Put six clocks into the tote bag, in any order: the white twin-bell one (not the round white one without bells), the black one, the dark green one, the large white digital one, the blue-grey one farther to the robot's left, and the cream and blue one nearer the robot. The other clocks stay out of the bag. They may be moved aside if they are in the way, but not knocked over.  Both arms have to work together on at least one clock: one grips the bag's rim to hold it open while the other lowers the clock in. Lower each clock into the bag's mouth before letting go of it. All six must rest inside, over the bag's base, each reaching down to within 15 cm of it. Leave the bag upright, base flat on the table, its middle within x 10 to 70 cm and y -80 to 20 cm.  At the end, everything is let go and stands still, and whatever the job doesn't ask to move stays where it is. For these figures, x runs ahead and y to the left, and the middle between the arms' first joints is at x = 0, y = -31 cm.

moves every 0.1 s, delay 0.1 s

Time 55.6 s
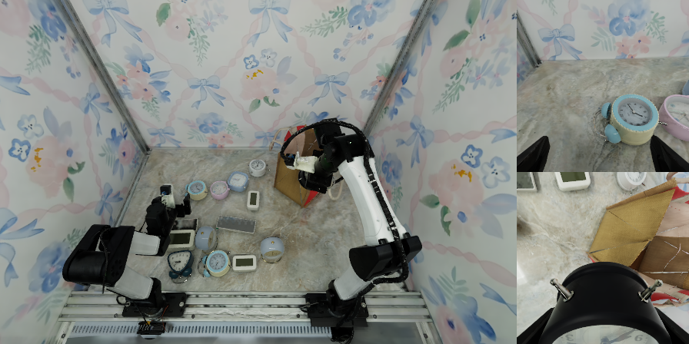C551 R551649367492593537527467590086 L418695375497527596600504502092

R500493541510503503490
R500492547512503503490
R501491558514504503490
R501493563516504504490
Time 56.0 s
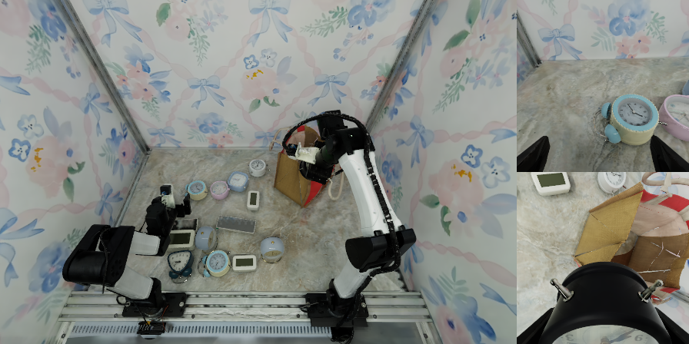C551 R552647376492590543531461587086 L418695375497527596600504502092

R501496564515504504490
R502497564516504504490
R501496566516503504490
R501497566517503504490
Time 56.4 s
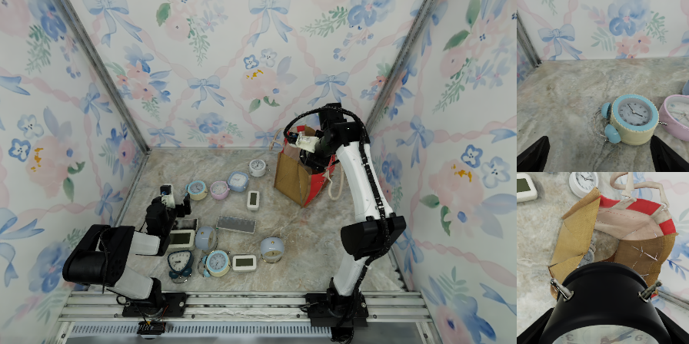C551 R554647390492586551535454582085 L418695375497527596600504502092

R500496567517503504490
R500496566517504504490
R501496566517504504490
R502498565517504504490
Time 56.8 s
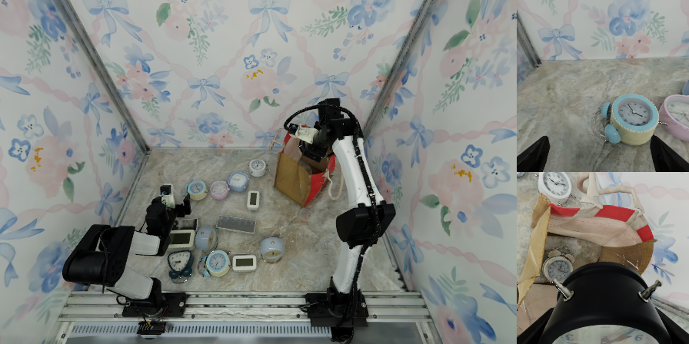C551 R554648404492580559538447576085 L418695375497527596600504502092

R502510555511504504490
R501521545505503503490
R501531532499503502490
R502538523495503502490
